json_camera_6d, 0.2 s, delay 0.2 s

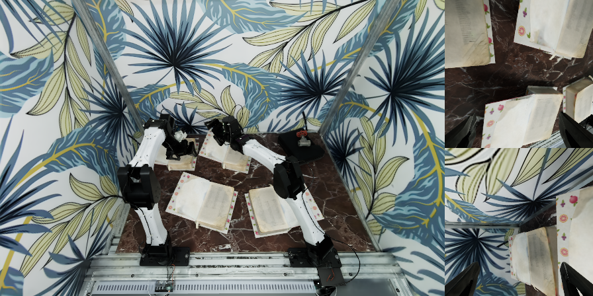R -60 -95 964, -64 -28 72, 43 64 64, 92. L -171 40 881, 41 49 77, 91 -21 -35, 92. Camera 879, -3 -64 -77
{"right": {"position": [-0.060, -0.095, 0.964], "rotation": [0.636, -0.716, 0.289, 0.432, 0.640, 0.635], "gripper": 0.092}, "left": {"position": [-0.171, 0.040, 0.881], "rotation": [0.011, -0.848, 0.529, 0.913, -0.207, -0.351], "gripper": 0.092}}

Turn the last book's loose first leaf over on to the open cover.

{"right": {"position": [-0.058, -0.092, 0.966], "rotation": [0.642, -0.713, 0.281, 0.442, 0.644, 0.625], "gripper": 0.092}, "left": {"position": [-0.171, 0.041, 0.881], "rotation": [0.011, -0.848, 0.530, 0.913, -0.207, -0.351], "gripper": 0.093}}
